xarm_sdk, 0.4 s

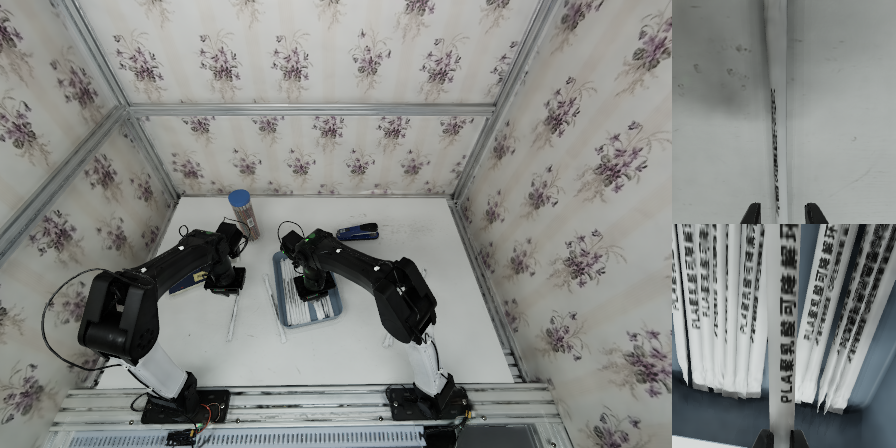R 253 -6 75, -7 5 -100, 35 -93 -7, 7. L 281 237 63, -1 0 -100, 1 -100 0, 20. Camera -128 -52 861, 64 -2 -76, -2 -100 1
right.set_servo_cartesian([253.5, -6.4, 75.1, -176.1, 2.7, 20.8])
right.set_gripper_position(64)
left.set_servo_cartesian([281.0, 236.6, 63.1, -180.0, 0.7, 0.4])
left.set_gripper_position(187)

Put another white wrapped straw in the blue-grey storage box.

right.set_servo_cartesian([252.5, 1.1, 71.3, -180.6, 0.8, 12.6])
right.set_gripper_position(49)
left.set_servo_cartesian([281.2, 237.5, 63.1, -180.0, 0.7, 0.6])
left.set_gripper_position(196)
